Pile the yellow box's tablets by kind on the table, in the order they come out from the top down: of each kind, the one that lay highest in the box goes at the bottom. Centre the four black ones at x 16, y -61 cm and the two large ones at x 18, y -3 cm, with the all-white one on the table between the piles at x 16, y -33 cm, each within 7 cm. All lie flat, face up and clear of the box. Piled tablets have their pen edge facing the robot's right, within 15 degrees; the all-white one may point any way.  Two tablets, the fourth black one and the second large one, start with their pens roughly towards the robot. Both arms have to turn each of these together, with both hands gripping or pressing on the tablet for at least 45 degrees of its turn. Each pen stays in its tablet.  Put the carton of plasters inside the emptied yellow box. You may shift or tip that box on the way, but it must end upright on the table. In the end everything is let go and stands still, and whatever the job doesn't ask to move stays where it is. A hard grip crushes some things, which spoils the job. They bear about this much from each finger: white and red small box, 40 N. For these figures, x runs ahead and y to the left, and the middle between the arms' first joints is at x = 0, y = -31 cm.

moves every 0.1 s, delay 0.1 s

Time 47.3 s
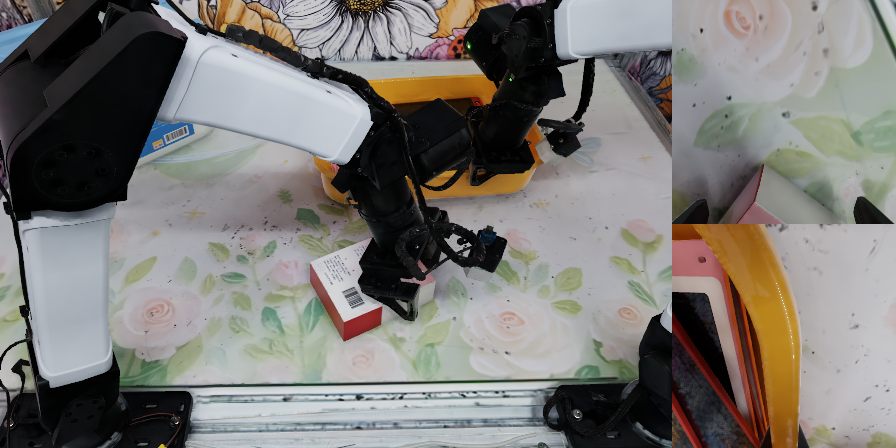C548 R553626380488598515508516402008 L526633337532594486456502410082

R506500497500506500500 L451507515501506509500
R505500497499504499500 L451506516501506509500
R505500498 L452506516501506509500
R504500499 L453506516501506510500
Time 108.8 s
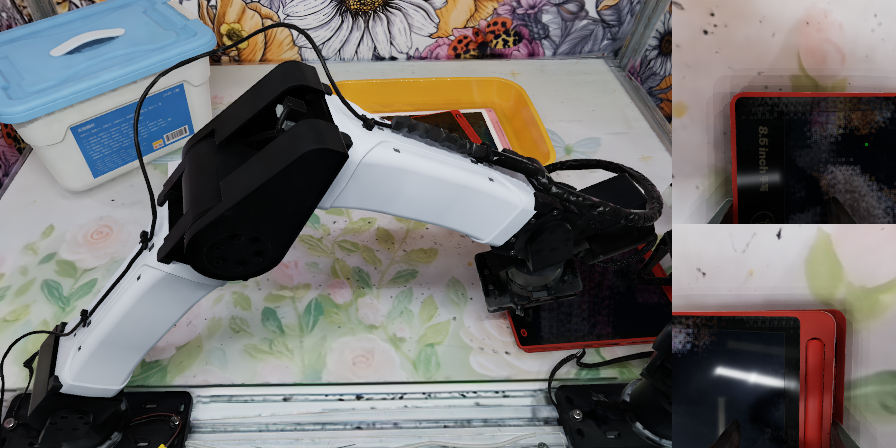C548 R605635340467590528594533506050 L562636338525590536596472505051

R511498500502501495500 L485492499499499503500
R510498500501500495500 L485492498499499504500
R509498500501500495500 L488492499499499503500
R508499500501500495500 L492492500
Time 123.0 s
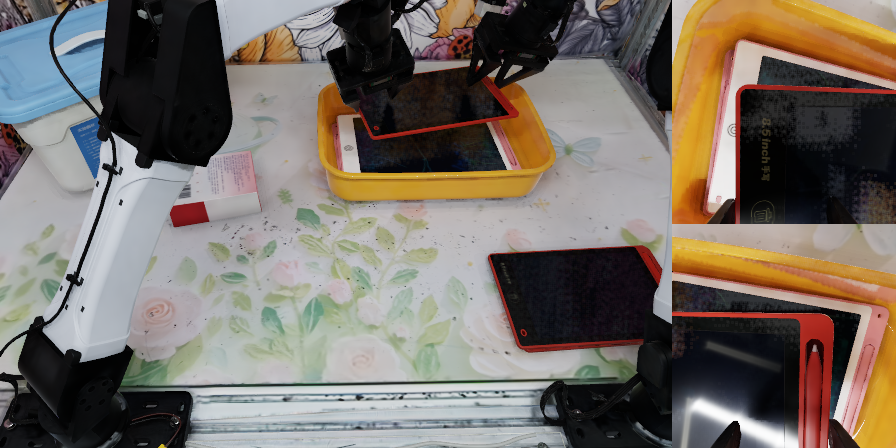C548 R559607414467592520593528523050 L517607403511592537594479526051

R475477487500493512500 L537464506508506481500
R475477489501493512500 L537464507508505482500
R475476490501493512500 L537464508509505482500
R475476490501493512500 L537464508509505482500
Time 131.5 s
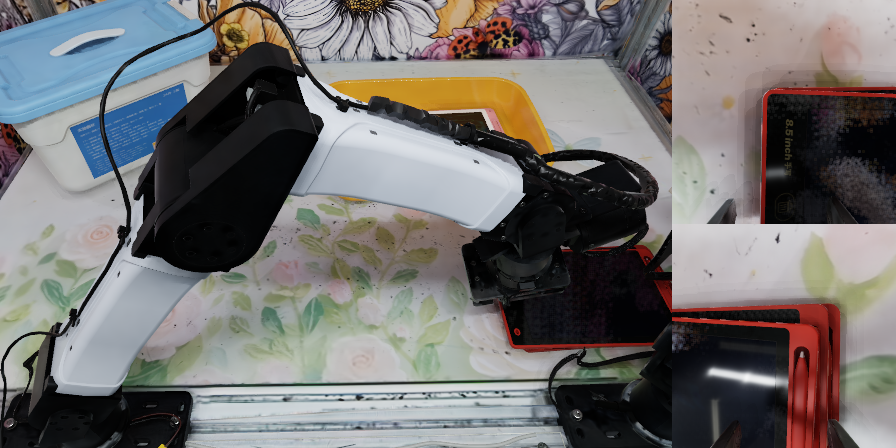C548 R607628341470591528595531504050 L555630337521592534597477505051

R494460519500501495500 L479458525501500501500
R486467520498502497500 L474469528
R486470521498505496500 L471478528501501504500
R488471524498507495500 L471481527500502504500
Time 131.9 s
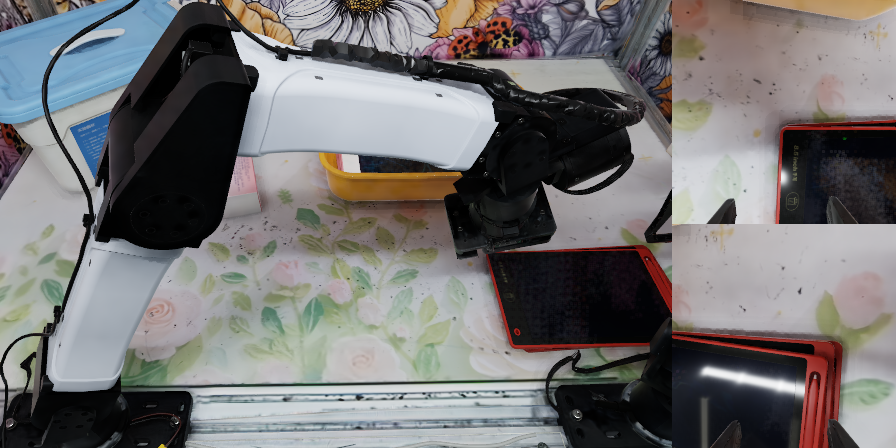C548 R603619348471592527596528509050 L548618347520591536597476507051

R489473526499508495500 L470484525500503505500
R495477520500508496500 L478489517499503504500
R496480521500508496500 L477492517499504504500
R494481524500508495500 L476494519499504504500
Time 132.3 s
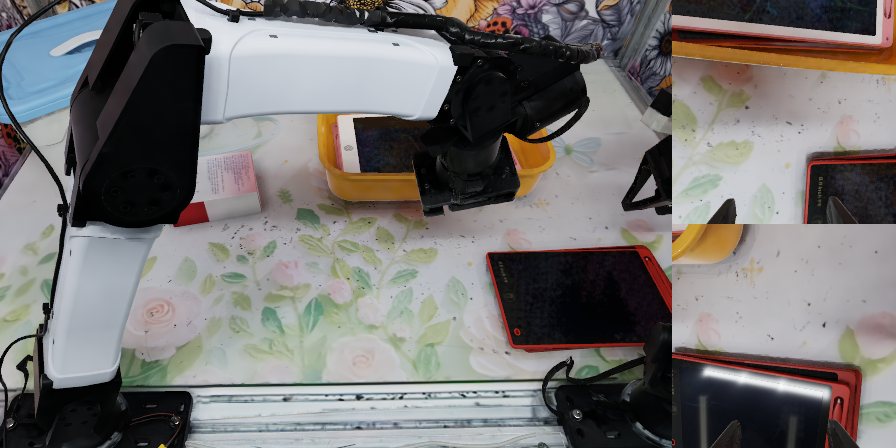C548 R598614355474593525596526506050 L540613355516591538598480506051

R490479531500506494500 L472492524499503504500
R495481525501506495500 L479493519499503502500
R497485526502507495500 L479496519499503502500
R495488528502507494500 L478500519499504503500
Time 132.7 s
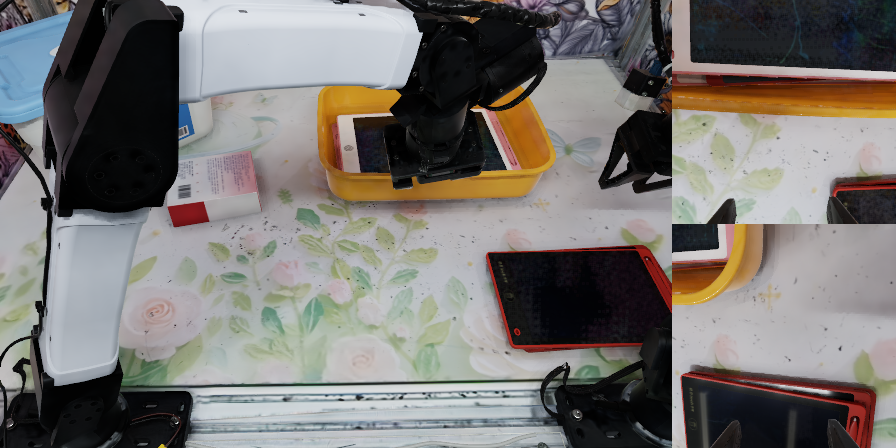C548 R592612362476595521597523505050 L531610364512591539599484507051

R491489534503506494500 L474502524499504503500
R495488530504505495500 L480501520499503502500
R497487531505506494500 L481500521499503501500
R495487534505506494500 L483499522500504500500
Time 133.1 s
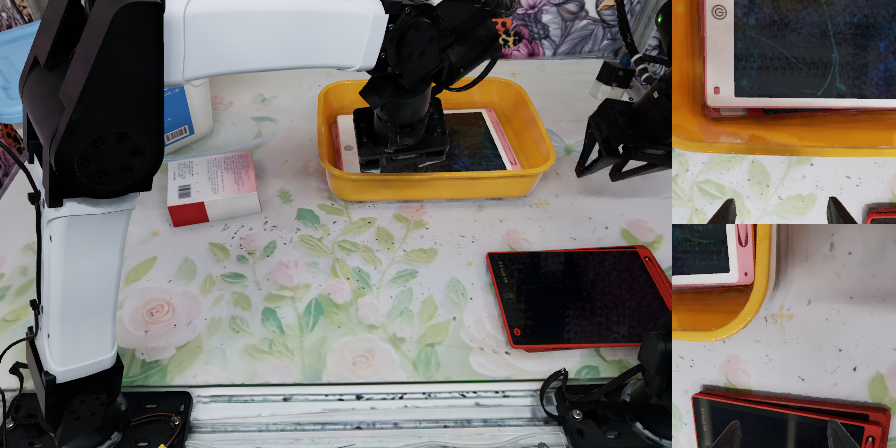C548 R587613369479596518598521503050 L522611372507592539599489507051

R490487539505505494500 L479501526500504500500
R495488533505505495500 L483500523500503500500
R496487532505506495500 L484499524500504500500
R494487534505506495500 L484499524501504500500
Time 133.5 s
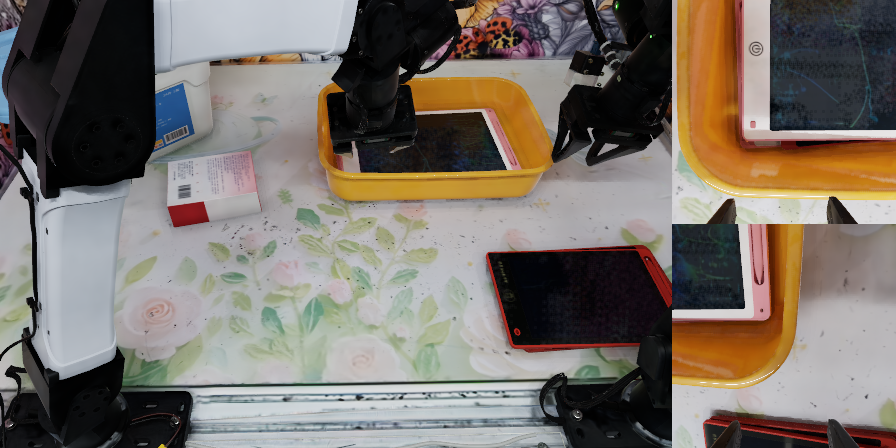C548 R582614377483597517598517502050 L513612380504592539600493507051

R490487538505505494500 L481500529501504500500
R493488531505504495500 L485500525501503499500
R495488530504505495500 L485501525501504499500
R495487532504505495500 L486502526501504500500
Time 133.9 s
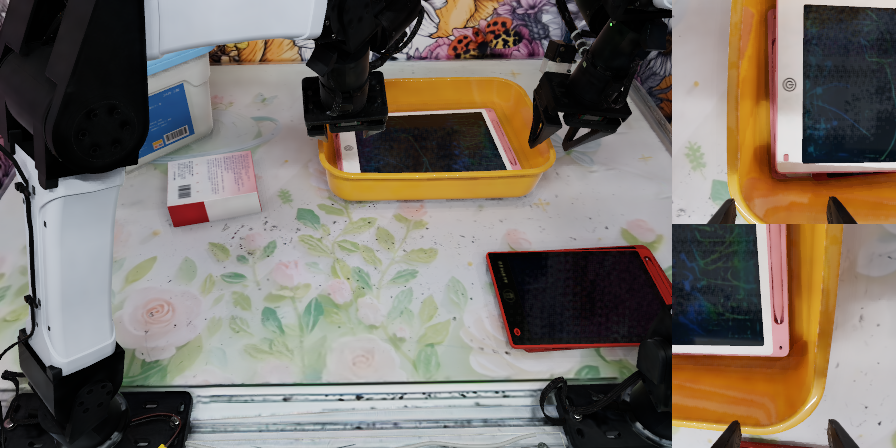C548 R577614385486598516599514502050 L504611388501592540600496507051

R490487538504505495500 L482503531501504500500
R493488529504504496500 L486504527501503500500
R494488527503504496500 L487504529501504500500
R494488527502504495500 L488506531501504500500
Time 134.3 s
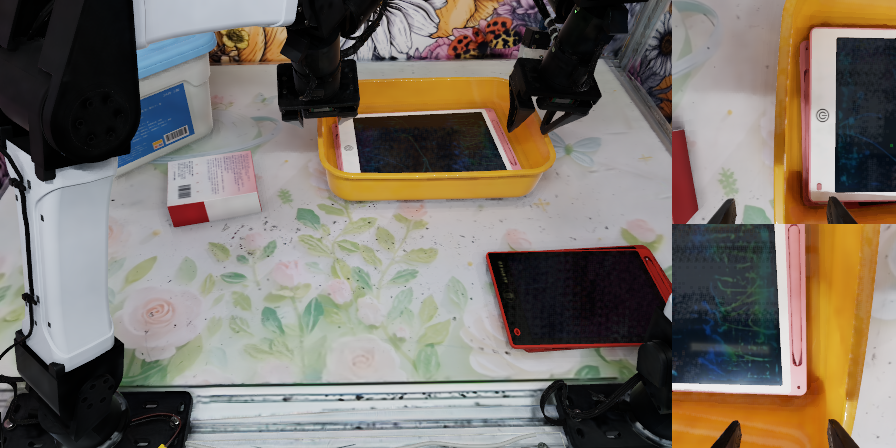C548 R571615395488598517599512501050 L495611395499591541600498507051

R492487532503504495500 L487508534500504500500
R494489527503504495500 L488510531500503500500
R497489520502504496500 L492510527500504500500
R501488517502504496500 L497509522500504500500
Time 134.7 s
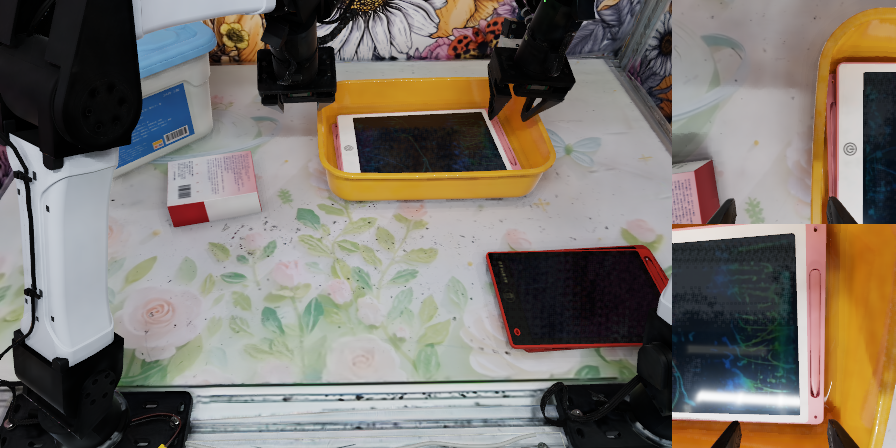C548 R566615403491598516600509501050 L488611403496591541600501507051

R501487517502504496500 L499508521500504499500
R501488515503503496500 L499509519500503499500
R502488512503503497500 L500510516499503498500
R504488510503503497500 L502510515499503498500
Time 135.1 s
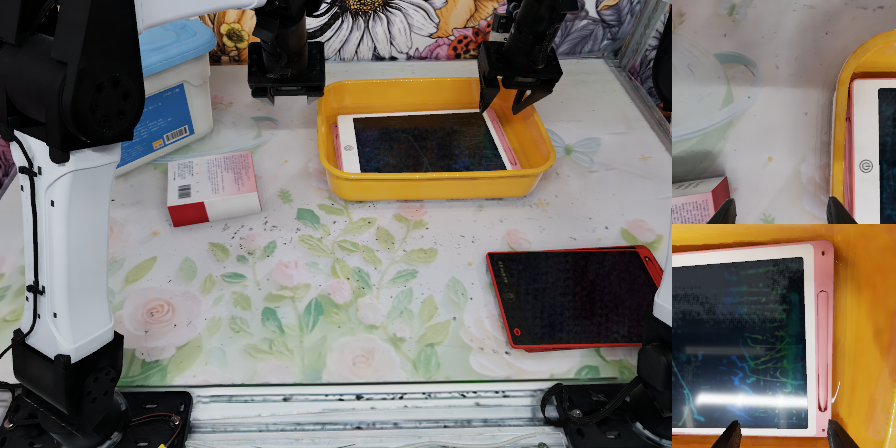C548 R564615407492598516600508500050 L484611407496591542600503505051

R504488511503503497500 L503509515500503498500
R504488512503503497500 L503509514
R503488512503503497500 L503509514
R504489510503503497500 L504509514
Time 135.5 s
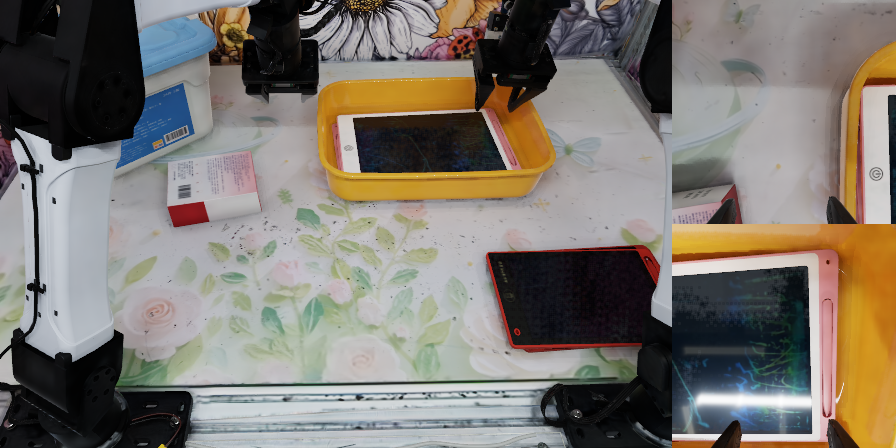C548 R563615409493599515600507500050 L482611409495591542600503504051

R506488508503503497500 L506509513
R507488506503502498500 L508509511500501497500
R507487506504502498500 L509509509500501497500
R507488506504502498500 L509509509500501497500
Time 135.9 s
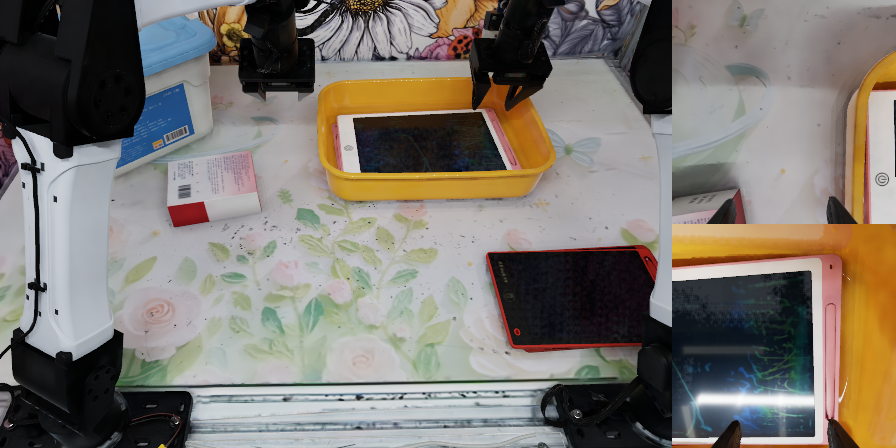C548 R562615409494599515600506499050 L482611410495591542600504504051

R507488506504502498500 L509509509500501497500
R507488505504502498500 L509509509500501497500
R506490504503502499500 L508508507
R504493502 L506504504
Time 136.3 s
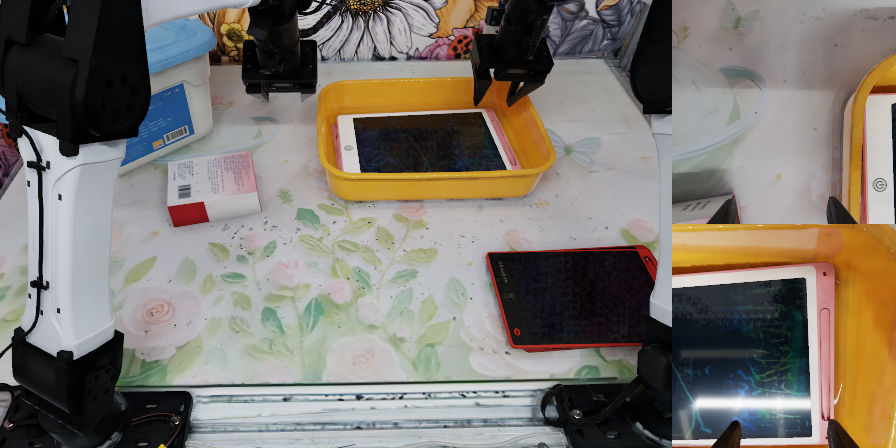C548 R563614411496599517600504499050 L483613411496591541600502504051

R502494501 L503500502
R501495501 L502498502
R501496500 L501498501
R501496500
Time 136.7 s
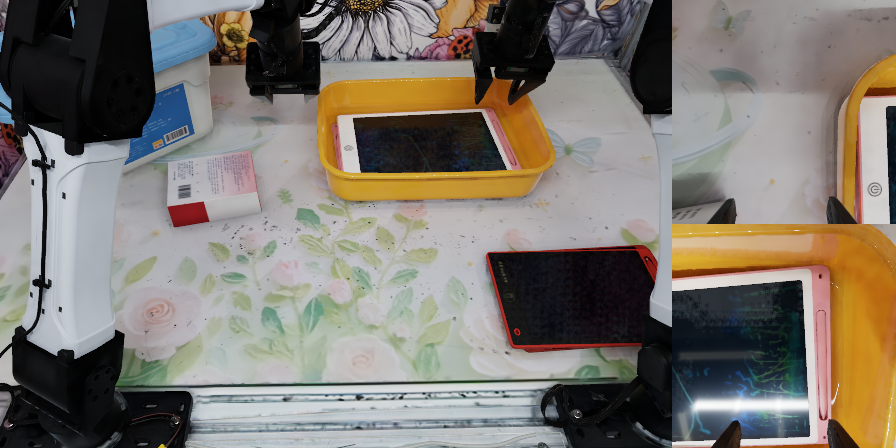C548 R563614411496598517600504498050 L484613412498591542600501503051

R501496500
R501496500 L499501499
R501496500 L499501499
R501496500 L499501499
R501496500 L499501499
R500497500 L499501499
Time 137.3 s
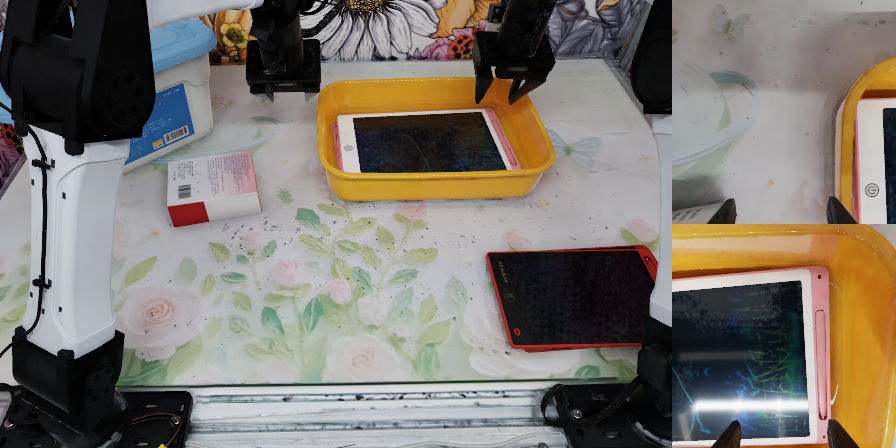C548 R564613411496598518600504498050 L484613412498591542600501503051

L499501499
L499501499
L499501499
L499501499
L499501499
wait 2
R500506500500500500540 L500506500
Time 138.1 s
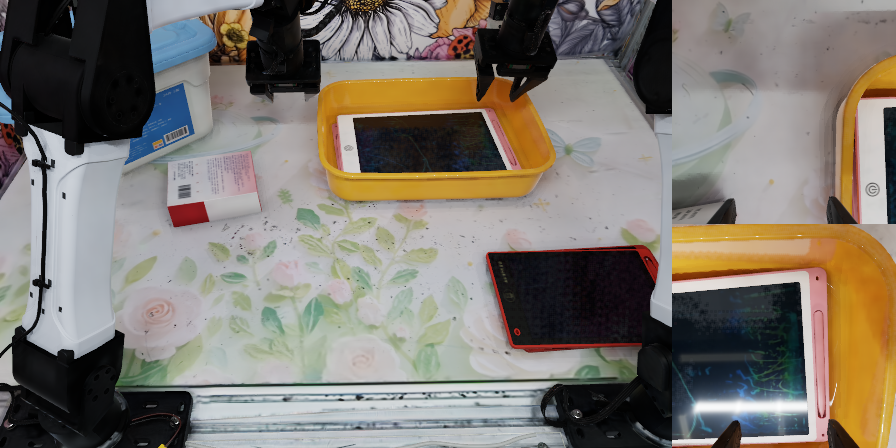C548 R564612411496598518600504498050 L484613412498591542600501503051

R501512500500500500540 L501511500
R502520499499500500524 L501514501
R502526499 L501515501
R501531501 L501514501
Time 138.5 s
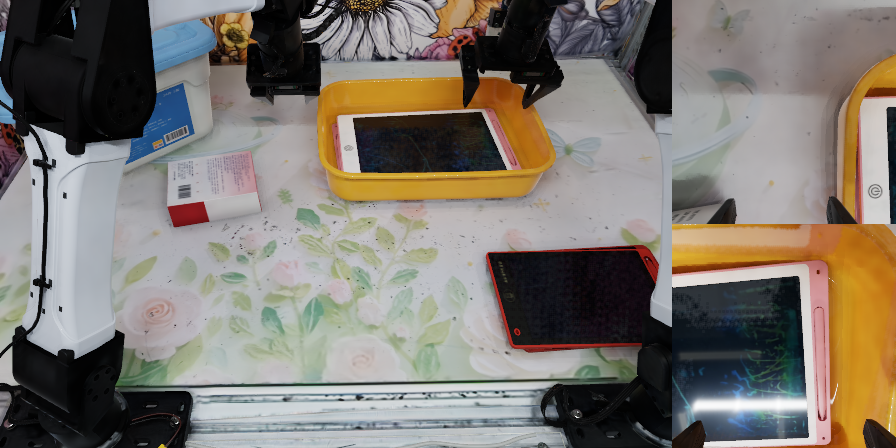C548 R564617410497599516600504497092 L484615412498591541600501503051

R500532503 L501511501
R499523504 L501508501
R499520506503499501500 L501510500
R499519506503499501500 L501513500
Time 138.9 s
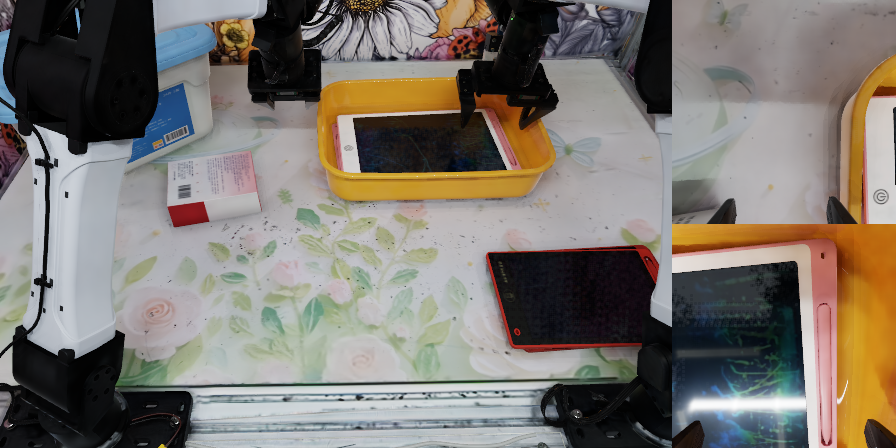C548 R565624409497599516600504497092 L484617413498591542600501503051

R499518503 L501513500
R499517502 L501514500
R499516502 L501514501
R500515501 L501514500
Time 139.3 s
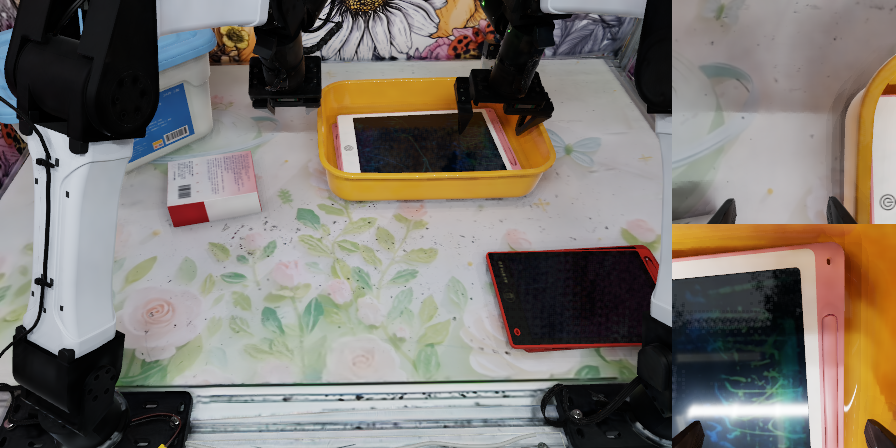C548 R564628410496598518600504498092 L484620412498591541600501503051

R500516500 L501513501
R500516500 L501512501
R500515500 L501511501
R500515499 L501511500
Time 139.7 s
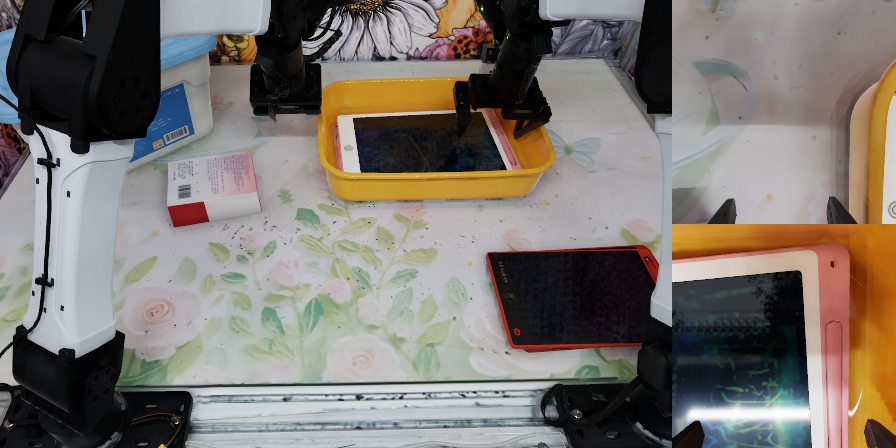C548 R564630410496598519600504498092 L484623412498591541600501503051

R500516499 L501511500
R500516498 L501509500
R500516497 L501508500
R500515497 L501506499
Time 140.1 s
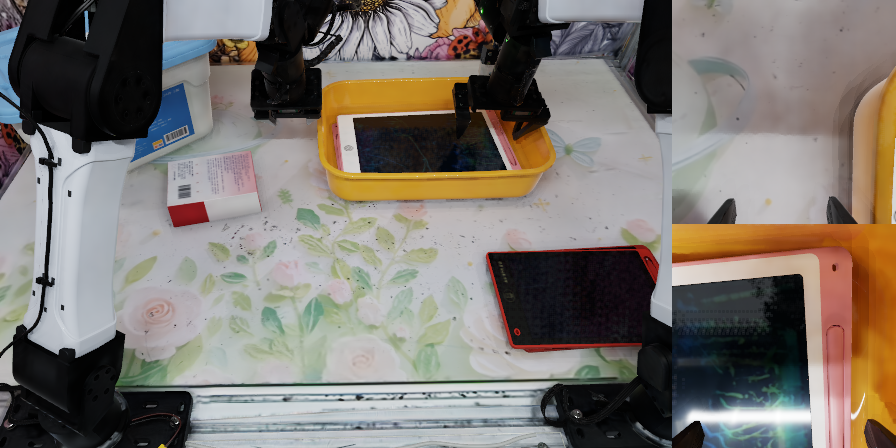C548 R564631411496598520600505498092 L484624413498591542600501503051

R500515497 L500505499
R500514497 L500505499
R500514497 L500505499
R501513497 L501504499
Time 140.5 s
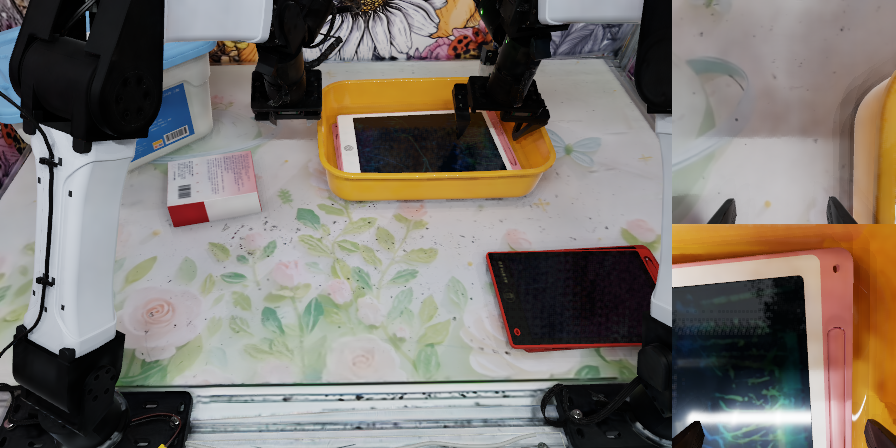C548 R564631411496598520600505498092 L484625412498591542600501503051

R501511497 L501502499
R501510497
R501509497
R502508497
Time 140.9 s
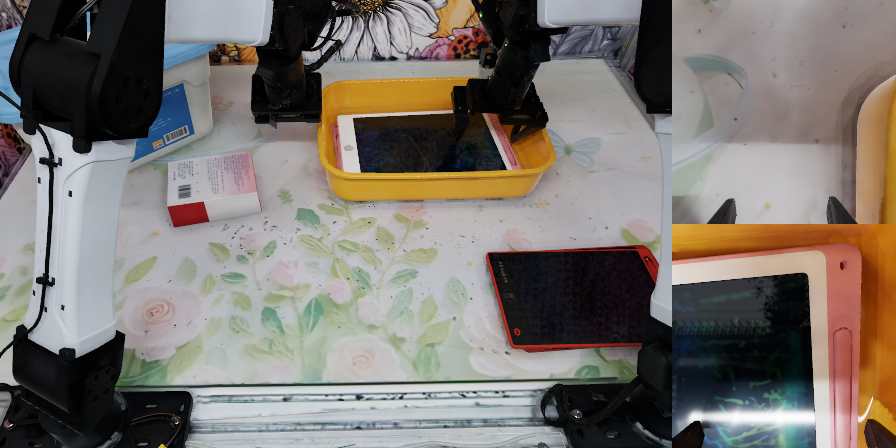C548 R564632411495598519600506498092 L484626412498591542600501503051

R502506497
R503505497
R503504497
R503503498
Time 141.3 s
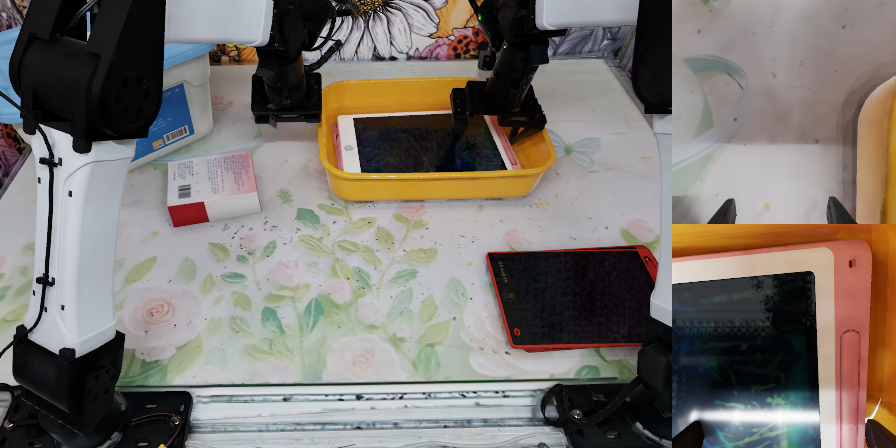C548 R563633411494598519600506498092 L484626412498591542600501503051

R499502498499502501500
R495501499499503503500
R492500500499504505500
R489499500499504507500
R485498500500504508500
R481497500500503508500
R478496500500502508500
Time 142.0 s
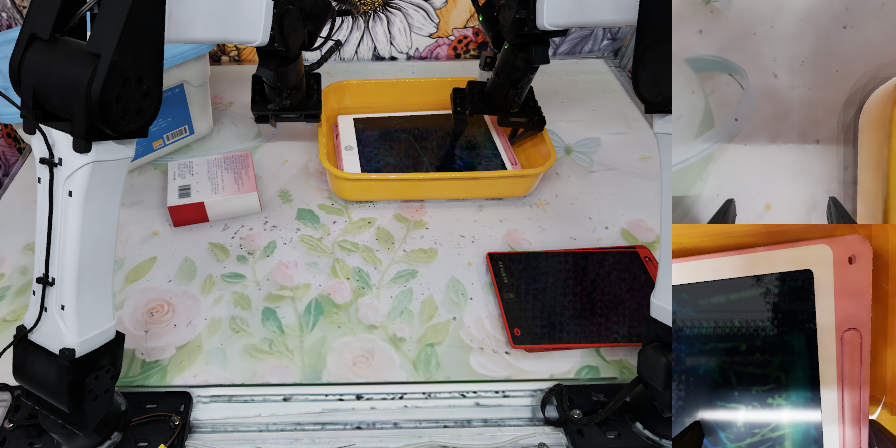C548 R563633411493598518600508495092 L484626412498591542600501503051

R475496500500501509500
R474495500500501510500
R472495500501500510500
R473494500501500510500
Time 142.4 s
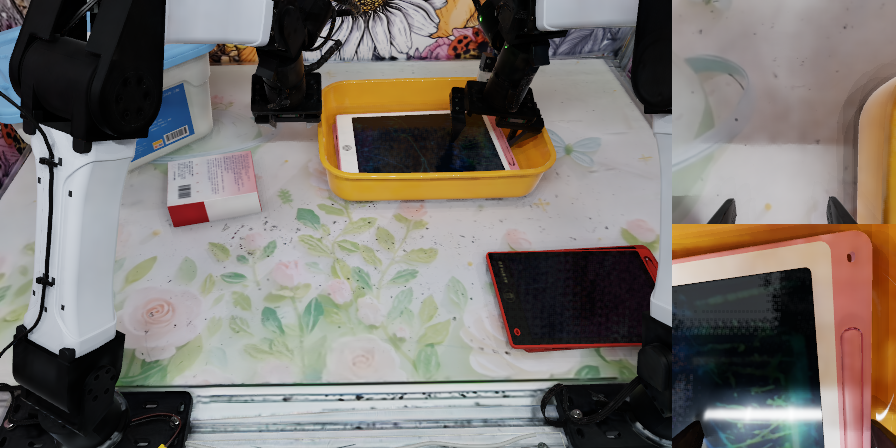C548 R562634410490598518599511493092 L484626412498591542600501504051

R474493500501499510500
R475490499501499510500
R475488499501498510500
R475483498501498513500
R474479498501498516500
R473472499501498520500
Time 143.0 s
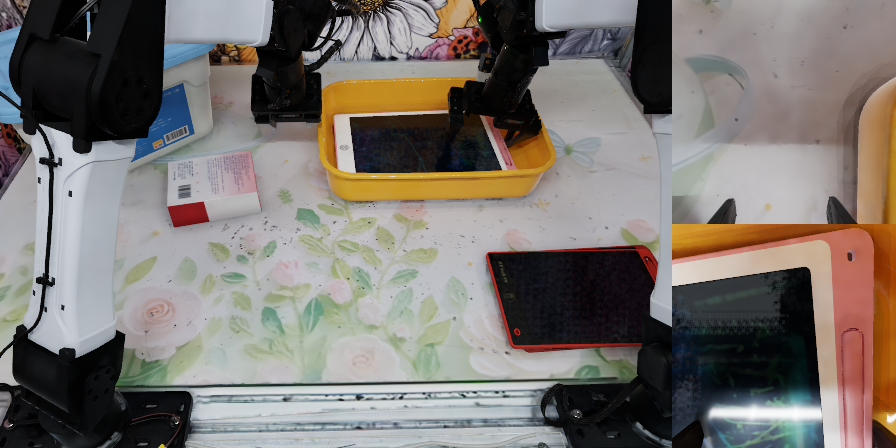C548 R561634411488598518599513493092 L484626412498591542600501504051

R473465499502498524500
R472458501505498526500
R473452502507498528500
R476447503510498527500
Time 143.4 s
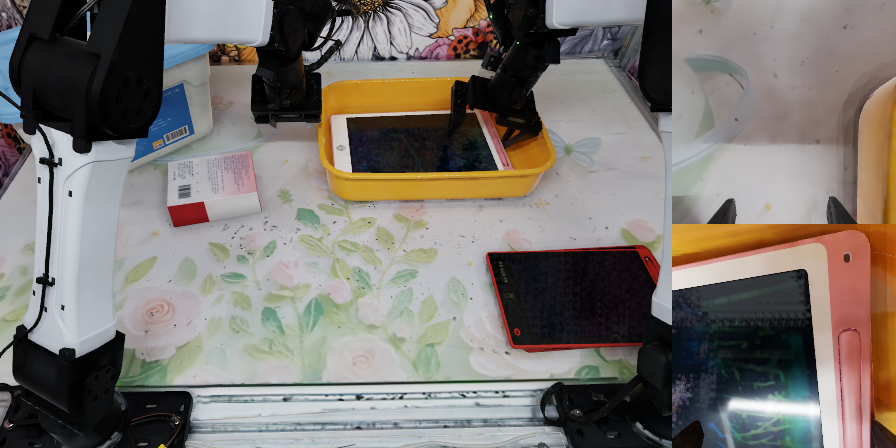C548 R560632409476596516596526492092 L484626412498591542600501504051

R479443505513499529500
R480442508515500529500
R482442510516500529500
R482443510515499528500
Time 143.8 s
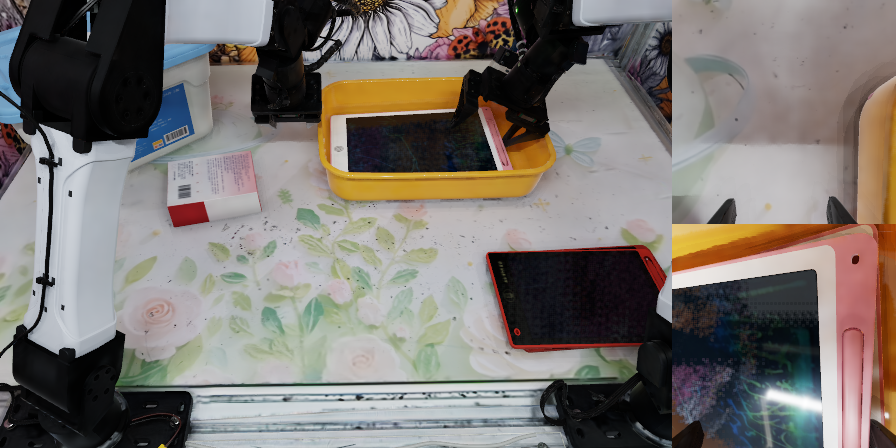C548 R560626408459589520590543492092 L484626412498591542600501504051

R483445509514498527500
R483447509514498527500
R483448508514498526500
R482450508513498526500
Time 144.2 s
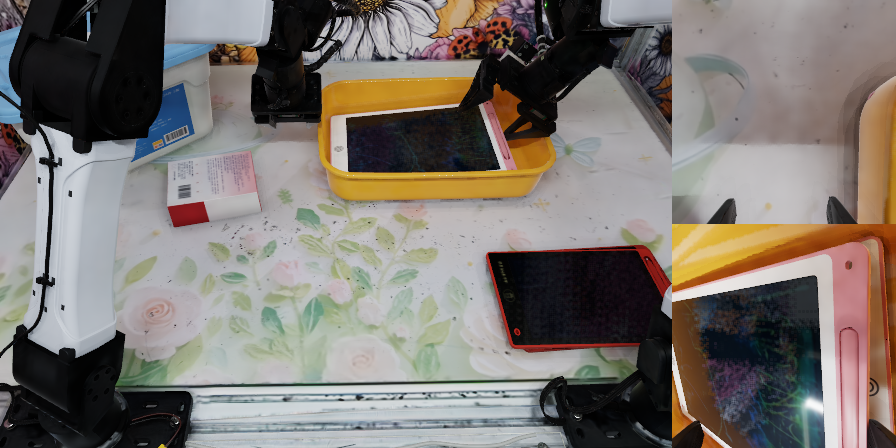C548 R560621408445579525581558492092 L484626412498591542600501504051

R482451507513498525500
R482452506513497525500
R482453505512497525500
R482453505511496525500
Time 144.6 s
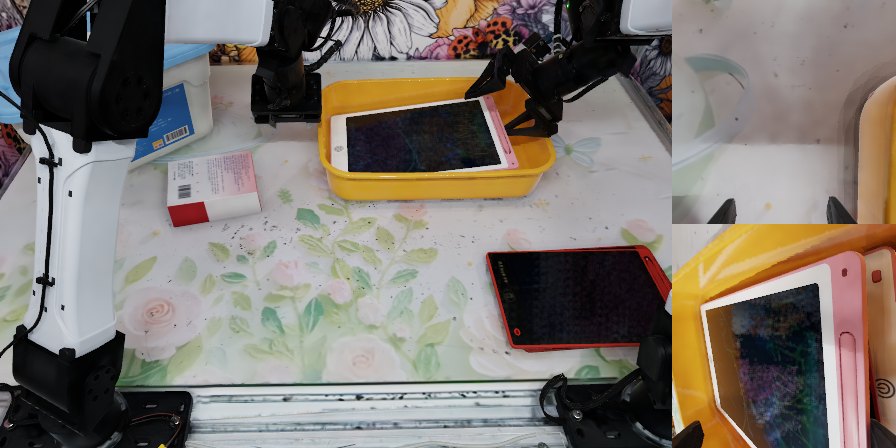C548 R561617409434568530570571491092 L484626412498591542600501504051

R482454504511496525500
R483455504511496524500
R484455503511496524500
R485459501510496522500
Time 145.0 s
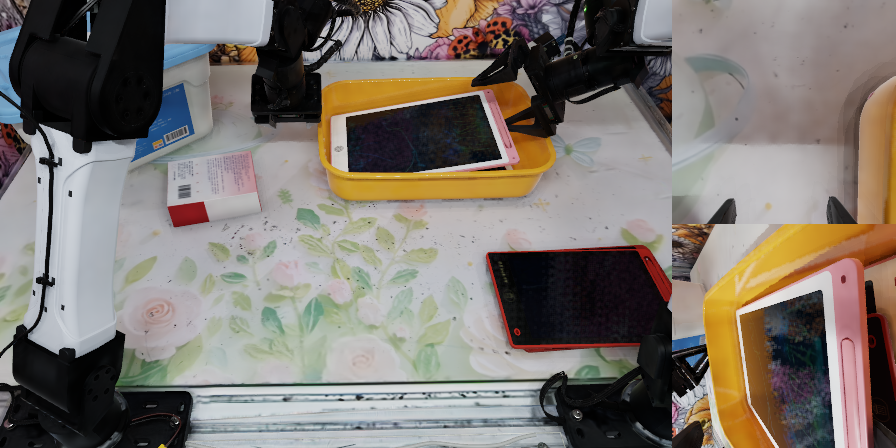C548 R561613410423555534555583491092 L484626412498591542600501504051

R487463499509497520500
R488466498508496515500
R489468499507496511500
R490471499506496507500
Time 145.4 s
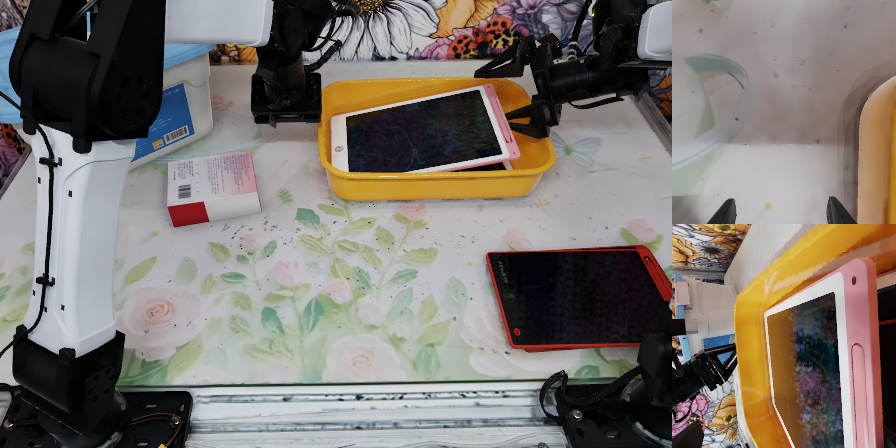C548 R560611410418545535545589493092 L484626412498591542600501504051

R489472498506496506500
R489472498506496506500
R489472498506496506500
R491472499506496506500
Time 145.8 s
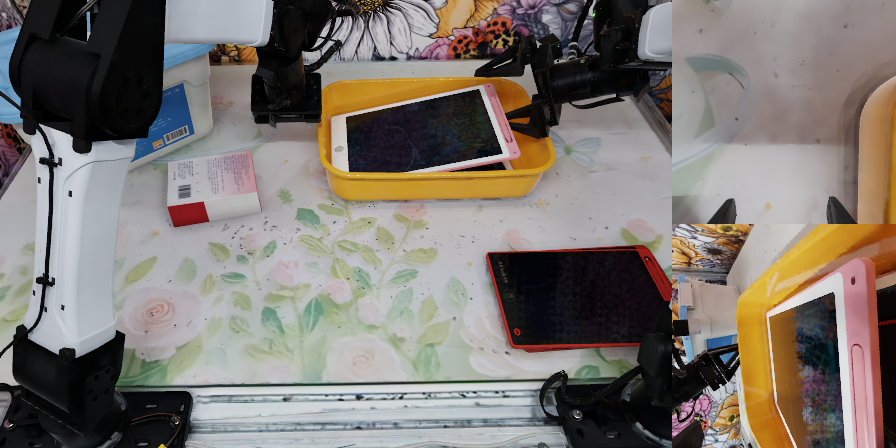C548 R560610410417544535544589493092 L484626412498591542600501504051

R493474499506497505500
R494478499506497503500
R495484500504498502500
R497494501
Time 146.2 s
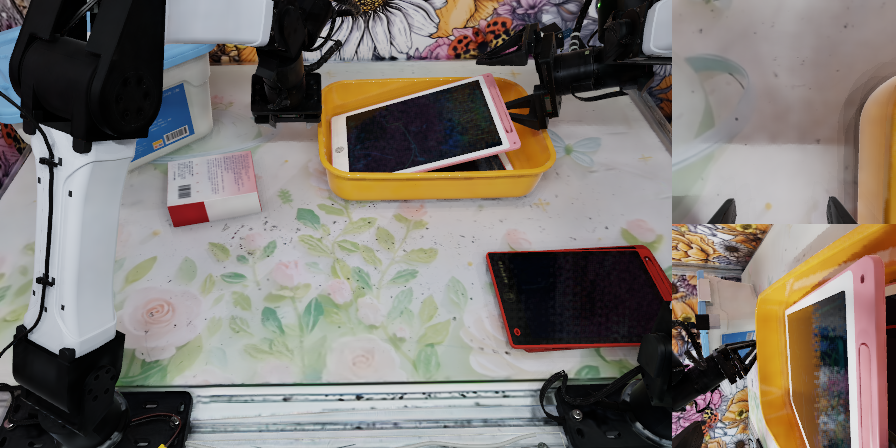C548 R558604410414538535540592498092 L484626412498591542600501504051

R499500502
R499501502
R499501502
R499501502
R499501502
R499501502
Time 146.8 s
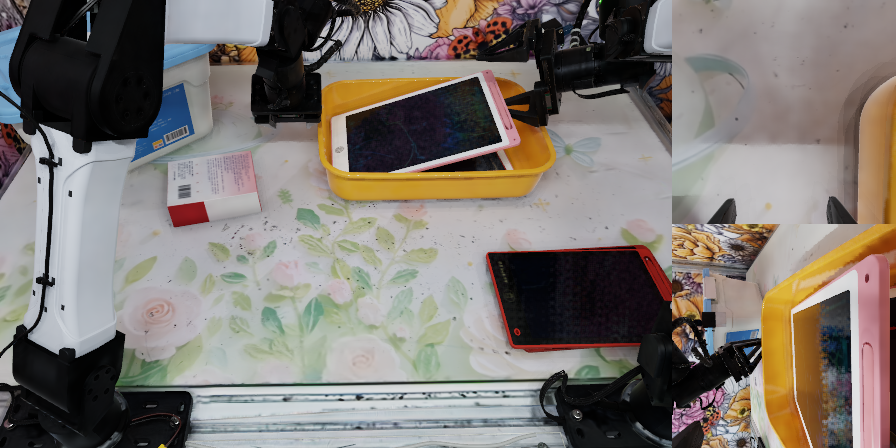C548 R558604410414538535540592499092 L484626412498591542600501504051

R500501502
R503502502
R504503502
R504503501
